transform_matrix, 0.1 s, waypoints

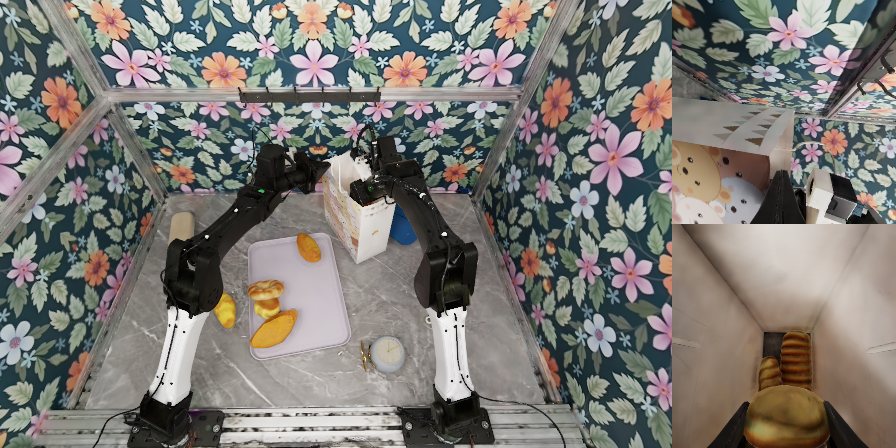R 552 -131 209, 53 33 -78, 51 -86 -3, 50. L 600 -32 273, 61 -77 -16, 9 -13 99, 0. Camera -124 -52 893, 63 -1 -77, -1 -100 0
right matrix: 0.683 0.505 0.528 0.552 0.382 -0.863 0.332 -0.131 0.623 -0.025 -0.782 0.209; gripper: 0.050
left matrix: 0.784 0.090 0.614 0.600 0.620 -0.132 -0.773 -0.032 0.012 0.987 -0.159 0.273; gripper: 0.000

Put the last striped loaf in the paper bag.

right matrix: 0.677 0.514 0.526 0.558 0.409 -0.858 0.312 -0.126 0.612 0.004 -0.791 0.201; gripper: 0.043
left matrix: 0.777 0.109 0.619 0.603 0.629 -0.141 -0.764 -0.031 0.004 0.984 -0.179 0.264
